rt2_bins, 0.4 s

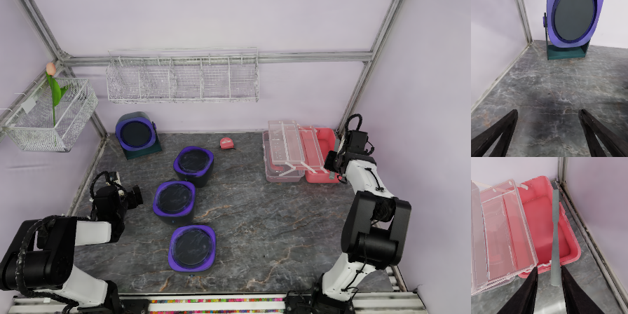R 442 -432 138, 63 -14 -77, -34 -93 -10, 30. L 380 358 72, 86 24 -45, 25 -97 -3, 87. Camera -121 -59 855, 64 -1 -77, -2 -100 -1

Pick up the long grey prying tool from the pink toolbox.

0 134 122 128 134 138 125 167 128 128 128 128 128 128 0
